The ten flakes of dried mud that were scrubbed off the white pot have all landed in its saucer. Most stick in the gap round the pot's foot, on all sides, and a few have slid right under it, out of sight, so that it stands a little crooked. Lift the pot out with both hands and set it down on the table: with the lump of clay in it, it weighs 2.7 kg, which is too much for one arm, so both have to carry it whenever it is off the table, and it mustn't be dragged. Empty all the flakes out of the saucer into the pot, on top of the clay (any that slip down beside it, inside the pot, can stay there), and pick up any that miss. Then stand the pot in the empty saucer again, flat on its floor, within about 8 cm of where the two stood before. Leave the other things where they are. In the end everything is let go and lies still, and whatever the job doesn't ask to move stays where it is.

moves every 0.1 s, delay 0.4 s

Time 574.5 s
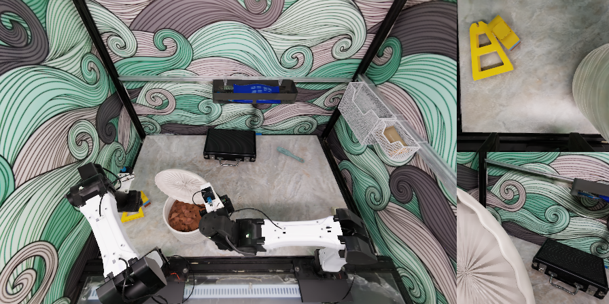C549 R488650336471517594593481532002 L417666330501594534600498501055

R506499501501504501499
R502503500
R500504500
R498504500
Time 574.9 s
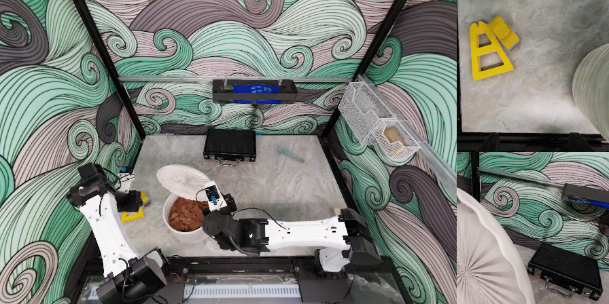C549 R491646337475513596595484527002 L417666330501594534600498501055

R498504500
R498504500
R498504500
R498503500
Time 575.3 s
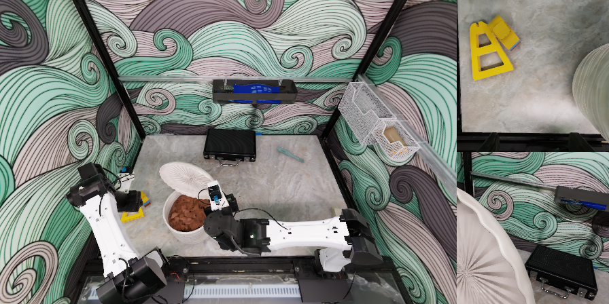C549 R492645337477512597596485524002 L417666330501594534600498501055

R497502500
R497502500
R497502500
R498501500
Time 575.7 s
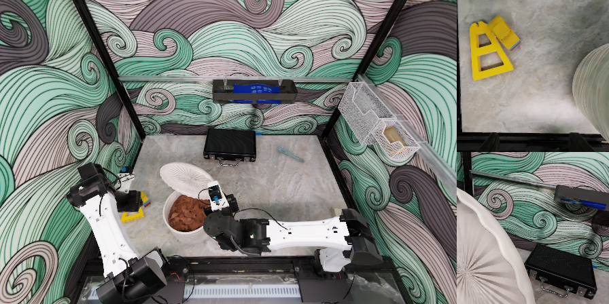C549 R493645337477512597596485524002 L417666330501594534600498501055

hold
R499499500
R499498500
hold
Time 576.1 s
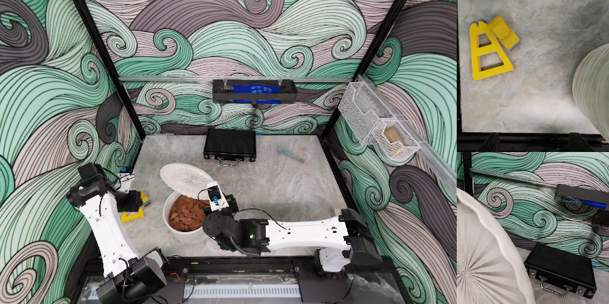C549 R492646337478513597596484524002 L417666330501594534600498501055

R499498500
hold
R509496506496499503499
R519493512491500504499
R531489517487500506499
R542482522484502508499
R545481521483502509499
R545488520482501508499
R543497518480500506499
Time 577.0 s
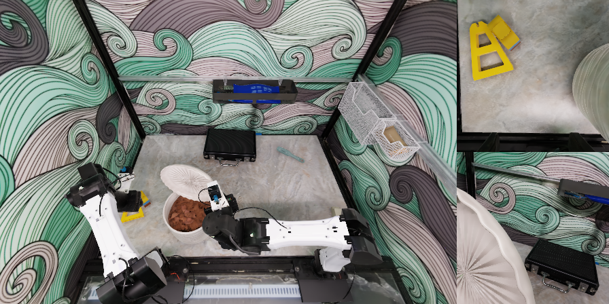C549 R493647338476517596595485526002 L417666330501594534600498501055

R540504516481500505499
R538509515480499505499
R538514514479499507499
R534514511481499507499
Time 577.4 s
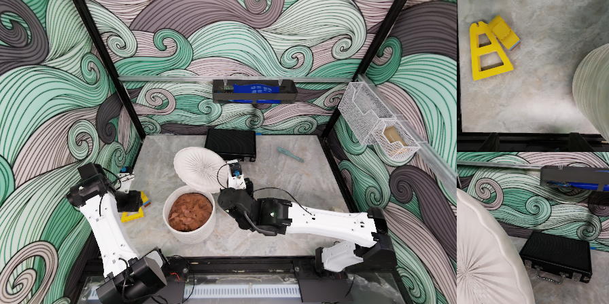C549 R506641346477530593597499524002 L417666330501594534600498501055

R531519509482499507499
R528525507482498507499
R528530508482498507499
R528537507481498506499
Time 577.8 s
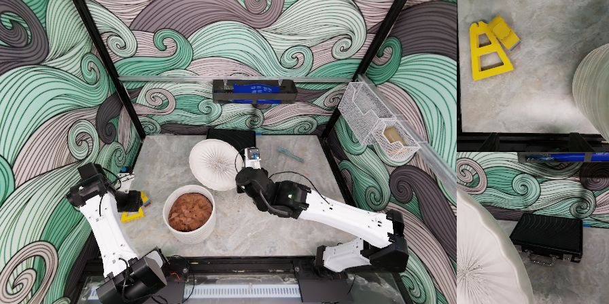C549 R518644353478546586598508521002 L417666330501594534600498501055

R524540505482497507499
R522541504482497508499
R514530501487497507499
R510528502488497508499
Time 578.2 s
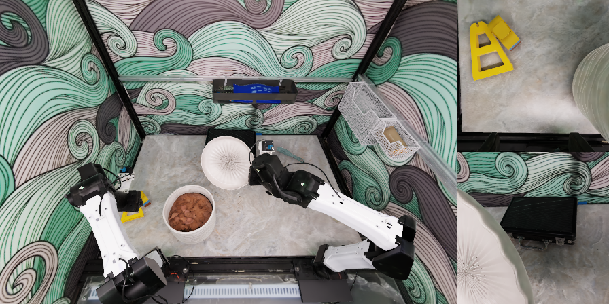C549 R529650359477558578597518516002 L417666330501594534600498501055

R510529503487497509499
R513537505485497509499
R514542505483498509499
R508546504482497509499
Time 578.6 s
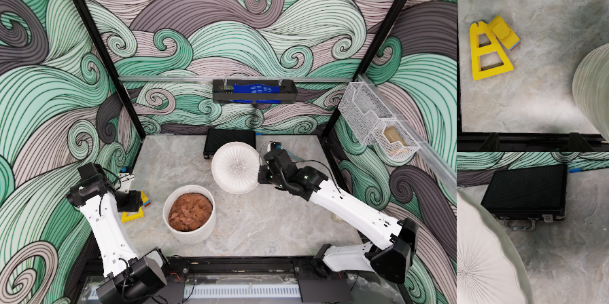C549 R537662362475570567596525510002 L417666330501594534600498501055

R504544502483496508499
R501544500483496509499
R500544498482497510499
R499538497484497509499
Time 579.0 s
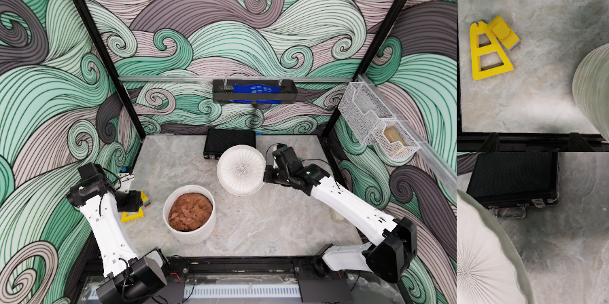C549 R543672364471578556594533502002 L417666330501594534600498501055

R498541495483497510499
R496543493482497510499
R496537493484498509499
R496539491484498509499
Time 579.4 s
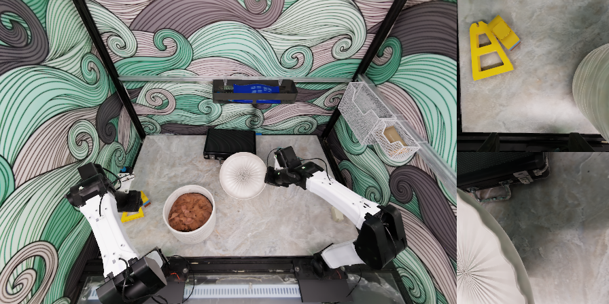C549 R546685366466585541592539494002 L417666330501594534600498501055

R495538491484498510499
R496530491487498509499
R497530491488499507499
R497526490490499507499
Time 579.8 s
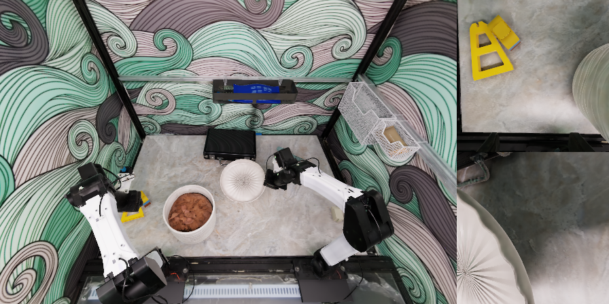C549 R546697366461588527589543487002 L417666330501594534600498501055

R497524491491499507499
R499525490492499505499
R499522489494498504498
R499518489496498504499
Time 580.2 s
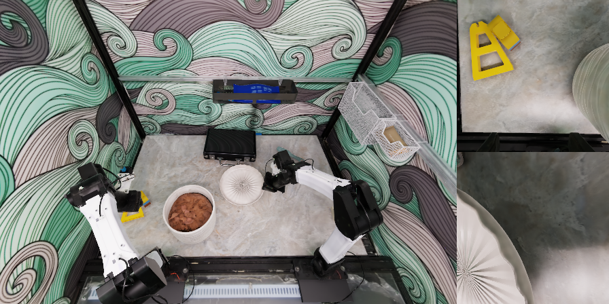C549 R545706366457588518587546481002 L417666330501594534600498501055

R499516490496498504499
R500514490496498503499
R500514491496498503499
R501515490496498503499
